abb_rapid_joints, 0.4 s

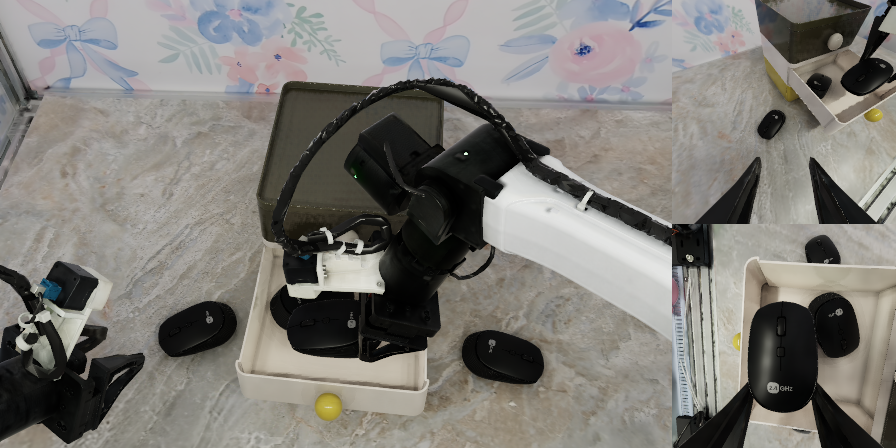R joints 45 103 92 -68 -17 -44, 234 -6 162, -7 34 -94, 100 2 -7, 57. L joints 13 26 33 -51 36 29, 188 244 178, 69 -45 -57, -54 -84 1, 48. Camera -111 11 778, 61 3 -79, 4 -100 -1
T_ROB_R: MoveAbsJ [44.6,102.5,92.1,-67.9,-16.8,-44.5], vmax, fine, tool0;
T_ROB_R: g_MoveTo 57.4;
T_ROB_L: MoveAbsJ [12.6,26.3,33.0,-51.2,35.8,29.3], vmax, fine, tool0;
T_ROB_L: g_MoveTo 48.3;

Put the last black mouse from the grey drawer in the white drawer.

T_ROB_R: MoveAbsJ [43.3,101.7,86.5,-63.4,-17.0,-45.3], vmax, fine, tool0;
T_ROB_R: g_MoveTo 51.6;
T_ROB_L: MoveAbsJ [-43.8,29.6,31.5,-44.1,-11.6,-7.2], vmax, fine, tool0;
T_ROB_L: g_MoveTo 48.2;
